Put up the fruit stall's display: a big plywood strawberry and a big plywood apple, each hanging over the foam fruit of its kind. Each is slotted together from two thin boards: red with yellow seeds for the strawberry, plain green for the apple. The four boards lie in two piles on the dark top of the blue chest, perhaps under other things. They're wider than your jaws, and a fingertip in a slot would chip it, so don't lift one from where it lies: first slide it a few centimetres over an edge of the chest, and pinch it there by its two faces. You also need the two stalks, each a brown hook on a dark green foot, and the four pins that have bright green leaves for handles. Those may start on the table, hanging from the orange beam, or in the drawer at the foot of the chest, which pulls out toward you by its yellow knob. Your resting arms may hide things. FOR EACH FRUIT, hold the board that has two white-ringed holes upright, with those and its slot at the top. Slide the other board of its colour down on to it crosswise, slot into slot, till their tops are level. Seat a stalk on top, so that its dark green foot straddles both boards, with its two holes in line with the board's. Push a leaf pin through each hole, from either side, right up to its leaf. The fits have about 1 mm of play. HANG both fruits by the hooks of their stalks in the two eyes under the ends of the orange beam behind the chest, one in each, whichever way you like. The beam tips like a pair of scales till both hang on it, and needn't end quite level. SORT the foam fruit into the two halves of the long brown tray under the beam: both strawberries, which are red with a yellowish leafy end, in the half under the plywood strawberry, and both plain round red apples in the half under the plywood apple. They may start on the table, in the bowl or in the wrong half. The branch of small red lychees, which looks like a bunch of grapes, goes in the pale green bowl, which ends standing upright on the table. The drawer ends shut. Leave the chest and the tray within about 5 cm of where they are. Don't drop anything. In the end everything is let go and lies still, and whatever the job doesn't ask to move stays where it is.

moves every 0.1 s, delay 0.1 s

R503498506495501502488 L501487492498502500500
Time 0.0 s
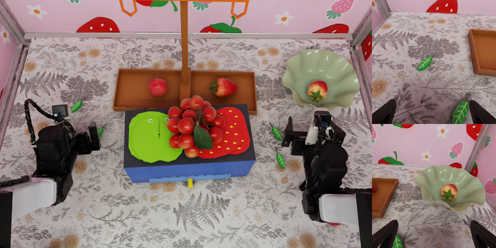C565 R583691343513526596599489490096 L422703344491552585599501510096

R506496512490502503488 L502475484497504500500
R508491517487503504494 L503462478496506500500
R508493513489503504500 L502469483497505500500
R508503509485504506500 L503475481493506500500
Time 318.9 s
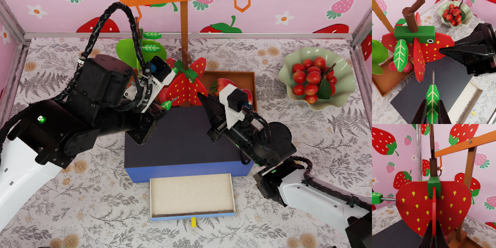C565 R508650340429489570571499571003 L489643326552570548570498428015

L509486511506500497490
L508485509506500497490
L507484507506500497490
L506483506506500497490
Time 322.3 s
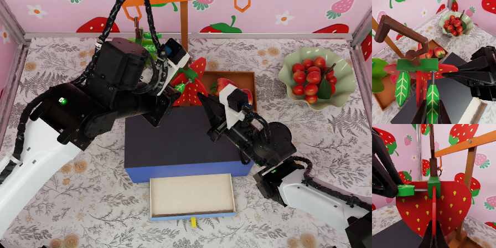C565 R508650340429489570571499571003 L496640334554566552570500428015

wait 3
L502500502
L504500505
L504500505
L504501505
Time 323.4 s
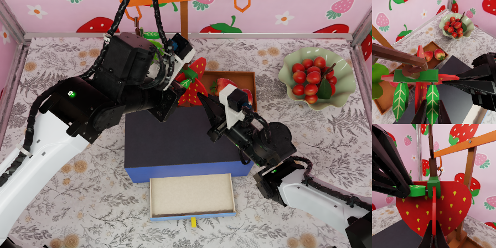C565 R508650340429489570571499571003 L498640337554566552570499428015

L504500504
L502501502
hold
R499500499
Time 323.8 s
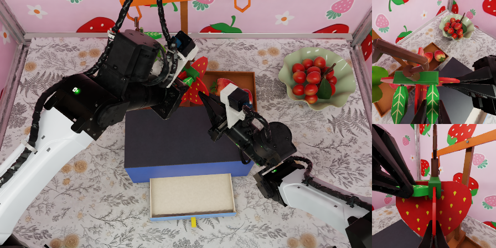C565 R509650340431489571572499570003 L499640338554566552570500428015

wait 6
L500500500500500500514
L500500500500500500509
L500500500500500500507
hold
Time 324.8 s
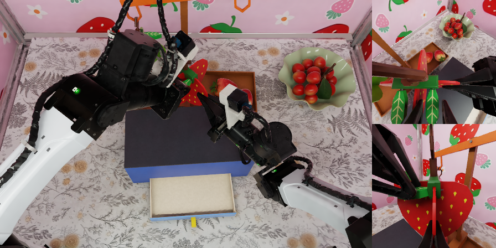C565 R508650339429489569570499572003 L499640338554566552570499428024

R501500502 L494494494
R501500502 L488489487
R502500502 L481482483501500499500
R501500502 L476476480
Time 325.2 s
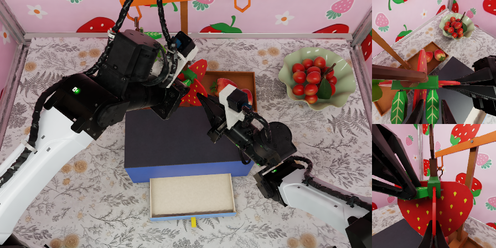C565 R508650339429489569570499572003 L498640337553567551570499428024

L470471486506501493484
L467473495510501490484
L470493500511502489493
L481506501511503489500
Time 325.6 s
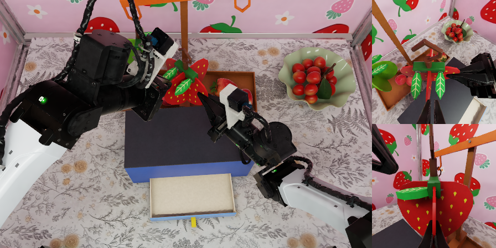C565 R508650340430489570571499571003 L488634335556560557572499431005

L492511500511505490500
L497505501512505490500
L498495502512504491500
L499490502511504492500
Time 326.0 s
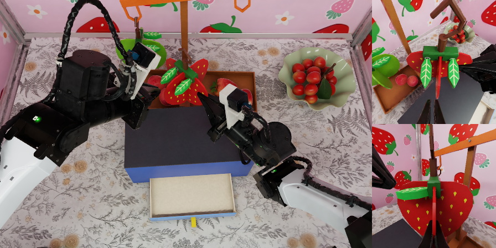C565 R508650340430489570571499571003 L485642335560554559571497430005

L501489503510503493500
L501494502509503495500
L500499501507503495500
L499500501507503496500
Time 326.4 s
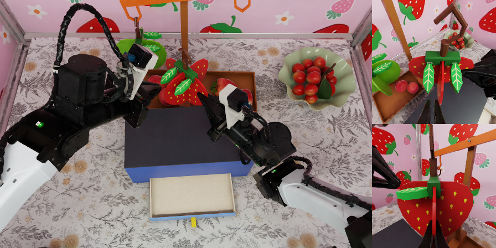C565 R508650340430489570571499571003 L486642337563548561570497429005

L498498501507502495500
L499495499507502496500
L499492498506502497500
L498490496505502497500
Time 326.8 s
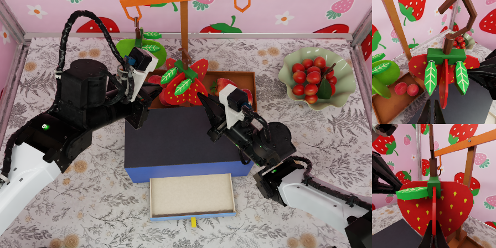C565 R508650340430489570571499571003 L486644339564545562570498429005

L498491496504502498500
L497492495504502498500
L497493495503502498500
L498494495503502498500
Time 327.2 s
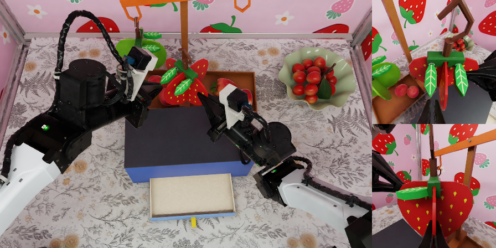C565 R508650340430489570571499571003 L486643338565543563570498429005

L499497497
hold
L500503500
L500502501
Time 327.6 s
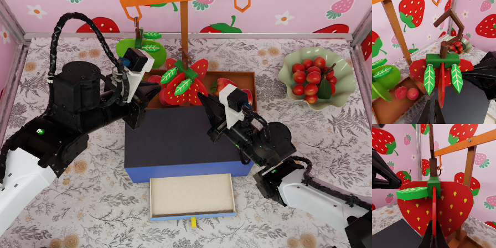C565 R508650340430489570571499571003 L486642338567541562569499427005

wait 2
L500502502
L501502504
L502502505500499501500
L502503507
L503503508
L504503509
L505501509
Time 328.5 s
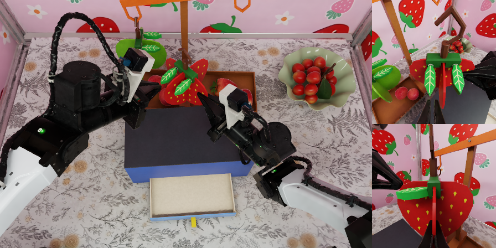C565 R508650340430489570571499571003 L486643338566541562569499427005

L506499509
L506496509
L506494510
L504493509
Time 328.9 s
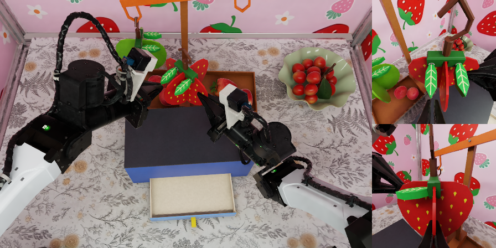C565 R508650340430489570571499571003 L487644340566542562569498427005

L503493507
L503494506
L503494506
L502495505
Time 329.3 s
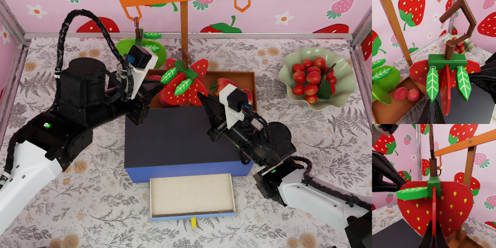C565 R508650340430489570571499571003 L487643341566542563569499428005

L502497502
hold
hold
hold
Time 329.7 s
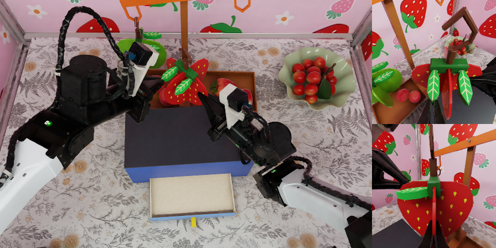C565 R508650340430489571571499570003 L487642342565541564570500428005

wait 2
L493501492
L486501483
L481504474499500500535
L479507465499499500535
L488516461498496500519
